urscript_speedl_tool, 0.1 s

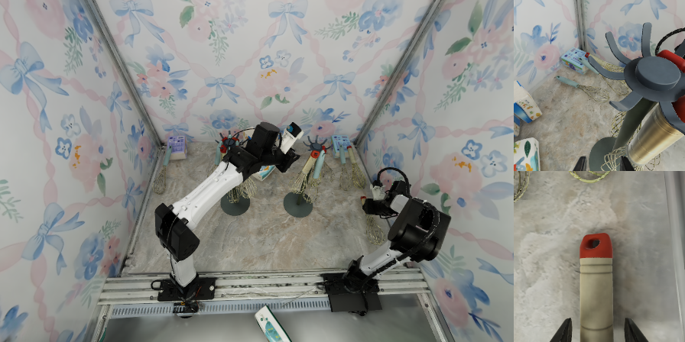R 542 876 453, 3 91 42, 100 1 -10, 39. L 145 557 491, 76 45 47, 55 -6 -84, 26. Camera 913, 2 80 60, 100 -3 0

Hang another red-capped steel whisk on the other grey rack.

speedl(in_tool([-0.002, -0.001, -0.006, 0.00, 0.00, 0.00]), a=5) # right
rq_move(145) # right
speedl(in_tool([-0.021, 0.011, 0.008, -0.09, -0.03, 0.00]), a=5) # left
rq_move(183) # left
